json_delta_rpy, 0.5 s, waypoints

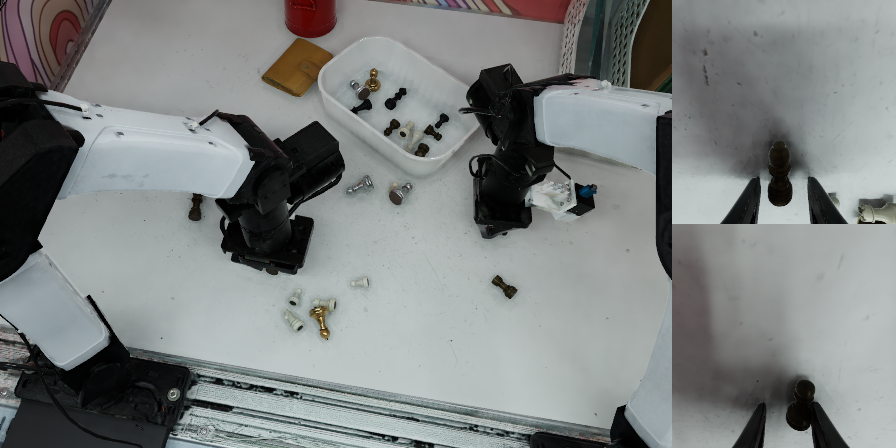R 311 -143 13, 0 0 -100, -100 -7 0, 31. L 190 137 20, 1 -1 -100, -4 -100 1, 35. Camera -121 3 717, 48 8 -87, 17 -98 1

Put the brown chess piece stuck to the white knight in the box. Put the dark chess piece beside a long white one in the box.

{"right": {"position": {"x": 0.2, "y": 0.2, "z": 2.1}, "rotation": {"roll": 0.0, "pitch": 0.4, "yaw": 0.4}, "grip": 0.00}, "left": {"position": {"x": -1.3, "y": 2.1, "z": -1.7}, "rotation": {"roll": 0.8, "pitch": 0.8, "yaw": 0.0}, "grip": 0.00}}
